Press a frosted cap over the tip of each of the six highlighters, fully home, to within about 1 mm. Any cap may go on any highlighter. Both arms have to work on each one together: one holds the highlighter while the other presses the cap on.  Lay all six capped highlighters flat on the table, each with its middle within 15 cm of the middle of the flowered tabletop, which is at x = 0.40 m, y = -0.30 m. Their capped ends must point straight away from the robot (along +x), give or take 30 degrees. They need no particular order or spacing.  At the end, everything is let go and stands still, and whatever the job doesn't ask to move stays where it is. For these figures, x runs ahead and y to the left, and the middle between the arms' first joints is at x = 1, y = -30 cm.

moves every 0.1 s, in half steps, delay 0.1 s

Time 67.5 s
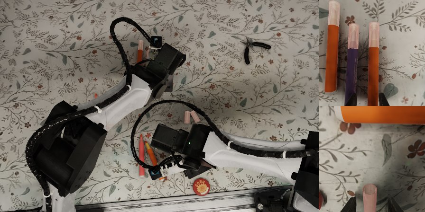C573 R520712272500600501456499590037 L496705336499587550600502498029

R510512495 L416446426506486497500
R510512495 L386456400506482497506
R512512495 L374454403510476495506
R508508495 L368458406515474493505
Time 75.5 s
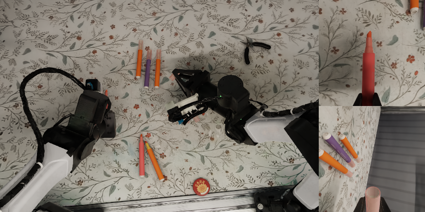C573 R509688330426525562480403516015 L464699302510587548599491496014

L644428489496608459490
R491502489 L623444491495590465490
R482502478 L605458493494574471490
R477502470 L573470494498550482490
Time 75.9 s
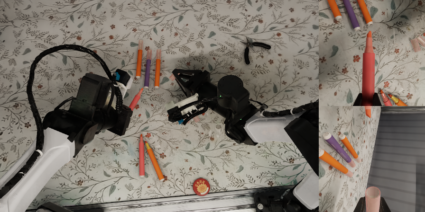C573 R509688330426525562480403516015 L481690302543584533586474455014

R473502464 L552476503501532486490
R486502477 L532478503503518490490
R499502490 L524480506503512492490
R508502499 L521480508503510492490
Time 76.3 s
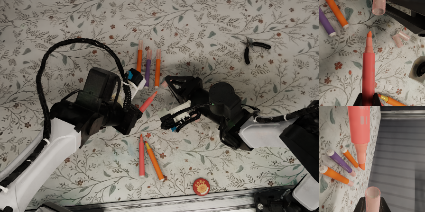C573 R504688325424526560480403516015 L487690301550583525578470445014

R508502499 L519480510503508492490
R506502497 L519480508503508492490
R504500496 L517480508505506492490
R500494498 L515482507505506494490
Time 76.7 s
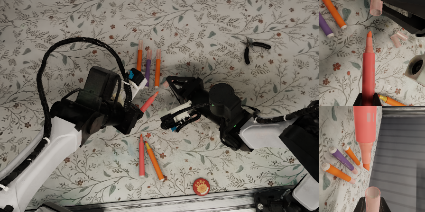C573 R505689325426527562479404517015 L487689301551582524576469443014

R498492498 L510490505502504496490
R498492498 L506494505
R498492498
R498494500
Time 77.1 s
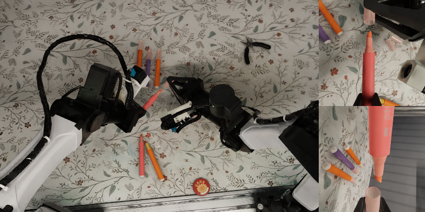C573 R506689325426526562479404517015 L489687302554581524574468441014

R498494500
R498496500
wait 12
R496492500
R494488497504500502490 L498502502502498502490
R490488495
R491490493 L496502502
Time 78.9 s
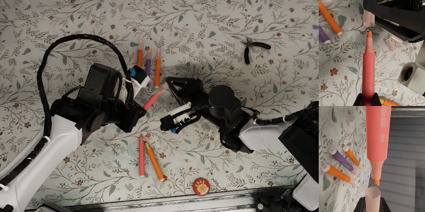C573 R505689324426526562480403516015 L489687302554581524574468441014

R491492493
R489494491
R487496487502500498490
R485496485
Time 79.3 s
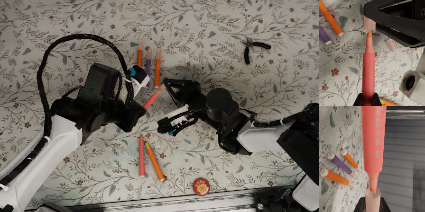C573 R503688322425524562480403515015 L489687302553581525575469441014

R485498485 L498500500
R485498485 L500500502
R480498476500496500490 L505490512506500497490
R471498465498488500490 L512482521511500493490
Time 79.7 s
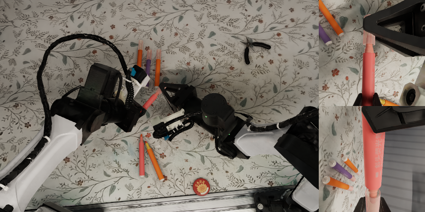C573 R500688320426525562480403514015 L489687302553581525575469441014

R453498440498474502490 L523460540523500488490
R443498423496466502490 L531442559532500483490
R431496400494452503490 L541416578544502476490
R417496374493438505490 L552392597557502471490
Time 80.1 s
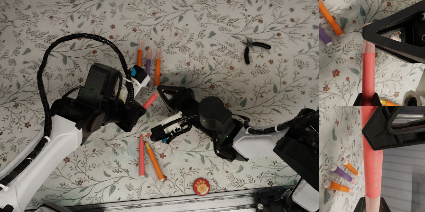C573 R499688318425524562480403514015 L489687303553581525574470440014

R413496366492432505490 L557382603561502467490
R408494355491428507490 L560370612567502466490
R410494356491428507490 L561372610567504466490
R410494358491428507490 L559372610567504466490
R410494358491428507490 L559372610565502466490
R410494358491428507490 L559372610565502466490
R410494358491428507490 L559372610565504466490
R410494358491428507490 L559372610565502466490
R410494358491428507490 L561372610565502466490
R410494358491428507490 L561372610565502466490
R431496398494448503490 L545408582548502474490
R453498436496468502490 L529444555530500483490
R475498468498484500523 L514472525513500491490
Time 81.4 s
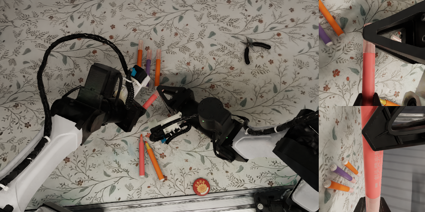C573 R499688318426524563480403514015 L489687303553581525574470440014

R498500500500502498523 L500500498496498500490
R498500500500502498518 L498502496
R512500519502508498500 L495506488492498501490
R530494503500508498500 L497506488492500501490
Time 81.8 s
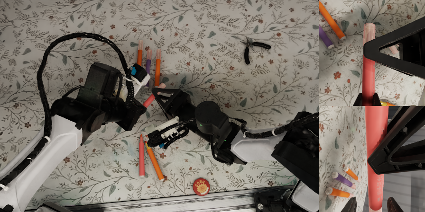C573 R496688314424524560480403514036 L489686304553580527575471440014

R546488484500506498500 L497506488492500499490
R556488477498506498500 L499504490494500499490
R554492477494506497500 L499504490494500499490
R555508489479514492500 L507512509496490504490
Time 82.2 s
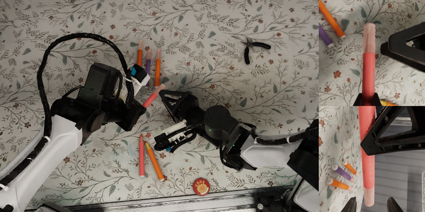C573 R502684312424522561482403513036 L489687303553581526575470440014

R563524495463522487500 L516518527497482508490
R582536503443534485500 L536532569503464516490
R600552507425544481500 L552536611510448523490
R620570507408558478495 L565534650520432526490
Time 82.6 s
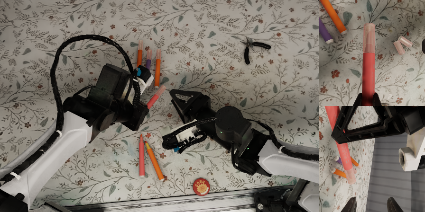C573 R509679310430530565485405527036 L492693306545586526581474448014

R630576503398568477495 L565530670528420529490
R645580497389580478495 L554528663528418529490
R660588486384588478500 L541526650528422527490
R671590477381596480500 L517524606522440520490
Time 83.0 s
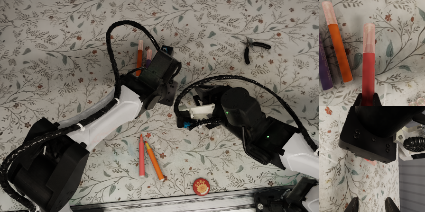C573 R525681315452559565499426567030 L506702328520588543596491474014

R674588465383602480500 L496526566515456515490
R666586456385602482500 L481532528507472511490
R657582446389602482500 L486534519505482507490
R644572440399596483500 L493530513506490505490
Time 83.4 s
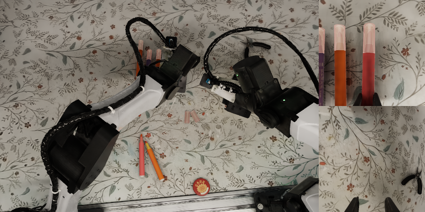C573 R549689319484588546539463585030 L507708337505587550600498493014

R630558437407592486500 L497526514506492503490
R612548438419580487500 L497518510506494503490
R596538440427570488500 L495514508504496502490
R569526442439550489500 L495512506504496504490
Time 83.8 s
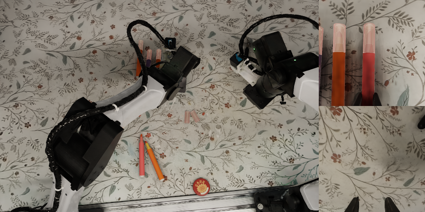C573 R568696319502599514574489566030 L507710338504586551600498496014

R549518444449536491500 L494512503
R529510444460522495500 L494514501502496504490
R519506447468512497500 L494514501
R512506451472506498500 L496512500
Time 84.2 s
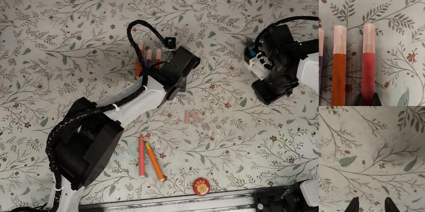C573 R574699318506600500585495552030 L507710339503585552600498496014

R512506457474502498500 L496510500
R512506459476502498500 L498504500
R512506459476502498500
R511504463478500498500
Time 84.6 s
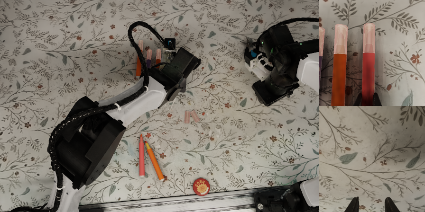C573 R575699317506600497586496551030 L507711339502585553600500497014

R509502469482500498500
R504500476488500499500
R503498484492498499500
R501500490
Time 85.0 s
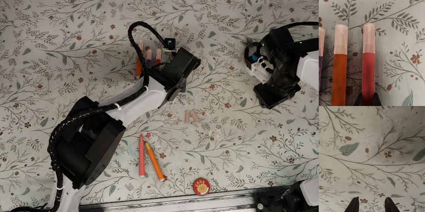C573 R576700314507599490587499550030 L507711339502585553600500497014

R500500496
hold
hold
hold
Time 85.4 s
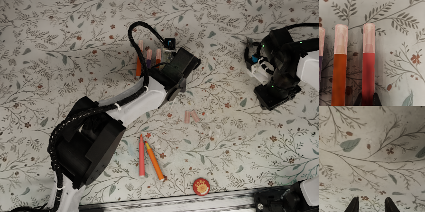C573 R576699312507599489587500550030 L507711339502585553600500497014

L500502500500500500516
L500500500500500500516
L500470500500500500514
L500436502
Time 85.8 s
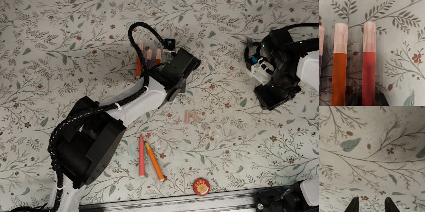C573 R576699312507599488586500551030 L506712339501585552600500497028

L502418502
L504400504
L504398500507500495500
L503400494509500493500
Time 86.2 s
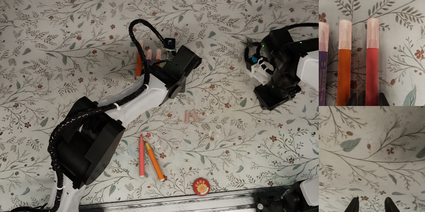C573 R576700312507599488586500551030 L505710338499587549600503497029

R482498500 L494412459509498493500
R464496499 L486428429509498493500
R422494493 L472444383507496495500
R389490486 L470446367508494495500
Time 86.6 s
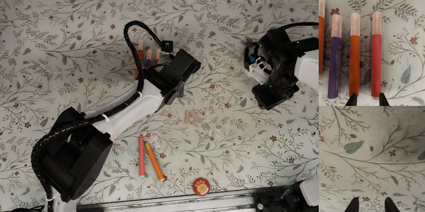C573 R573699313507599489586499552030 L503704329499588548600503497029

R359494480 L466446357513490491500
R347496477498510500500 L465448352513488489500
R348502475498514500500 L461458348513486489500
R354506473496516498500 L457468348511484491500
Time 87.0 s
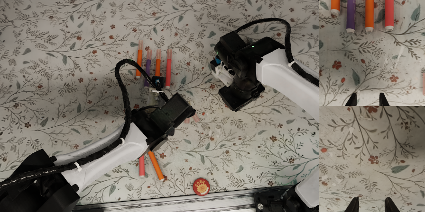C573 R549699311507599491583499556030 L497701301498587549600503497029

R380512475496516498500 L452480355508482495500
R403518479496516498500 L450488365506482497500
R447524483496516496500 L453494395504480496500
R477528488498514496500 L455500420504480498500
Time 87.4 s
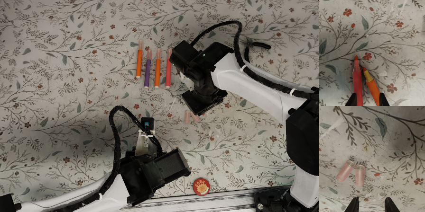C573 R528701309507599490584500554030 L493700276500586551600501498029

R495526493498510498500 L463508461504482498500
R498524498500506500500 L471514489504486498500
R498520496 L479512508504490498500
R503518492 L491508513506494497500
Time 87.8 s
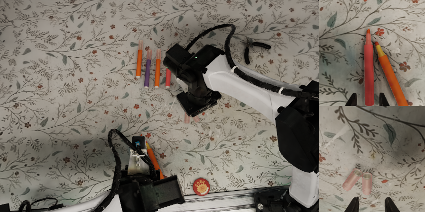C573 R526704309507599490586499552030 L488703268497586550600501504029

R503514490 L497500514506494497500
R505512490 L497498512
R505510490 L495494510
R505512490 L493492509
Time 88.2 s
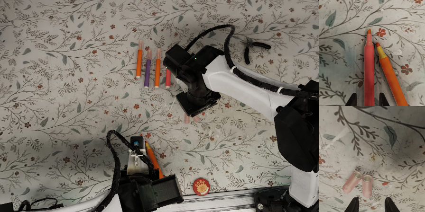C573 R526705309506599490586499551030 L488705268498586551600499505029

R503508492 L491492507
R501504494 L491492507
L492494505
L494494503
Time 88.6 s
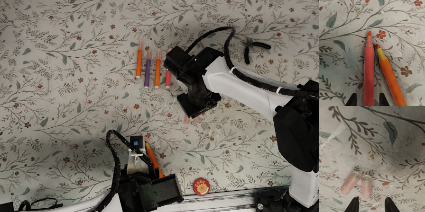C573 R527706308507599489586499550030 L488705269498585552600499506029

L496496502
L498496500
L500496500
L500496500
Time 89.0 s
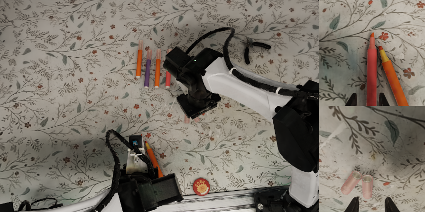C573 R526706308507599489586499550030 L487704269496585552600501506029

L502496500
L502496500
hold
hold
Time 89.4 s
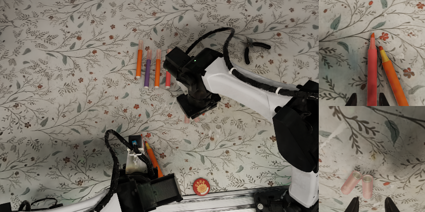C573 R526706308507599489586499550030 L487704269496585553600500507029

hold
R500508498500502500500 L504512502
R500514496500504500500 L506524505
R500520496 L505536508500502500500
R498522498 L501546510
R498520502 L501542510
R498520504 L505534510
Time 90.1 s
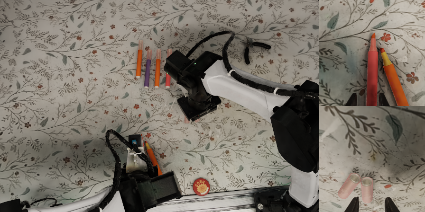C573 R527709307508599489587499549030 L487708271496585553600500508029

R498518504 L507524507498506500500
R496516504 L506518503498506502500
R498514504 L504516496498506504500
R498514502 L503516494496506504500
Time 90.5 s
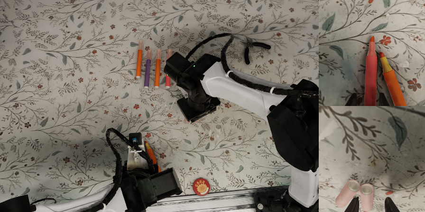C573 R527711307507599489587499549030 L488710272497584553600498509029

R500512502 L501514494496506504500
R500512502 L503512494498506504500
R498508502 L501512494498504504500
R498506502 L499510494
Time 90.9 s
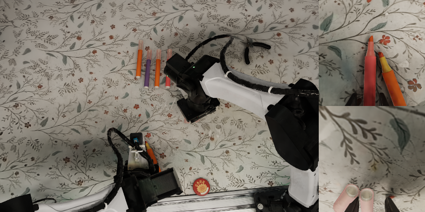C573 R527712307507599489587499549030 L488710272496584553600499508029

R500504502 L498506496
R500504502
hold
hold
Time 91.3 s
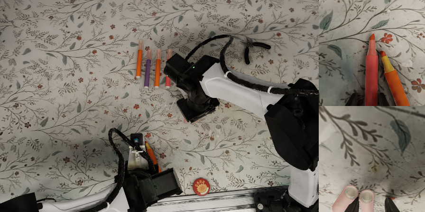C573 R527713307507599489587499549030 L487711272496585553600501507029

hold
hold
hold
hold
R498500500500502500481 L502500500498500500480
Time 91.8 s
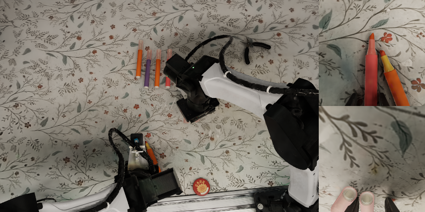C573 R527713307507599489587499549030 L487711272496585553600500507029

R494500497500502500481 L504500500500500500480
R492500495500502500490 L506500501500500500489
R490500495 L508500501500500500495
R490474495500500500487 L508474501500500500486
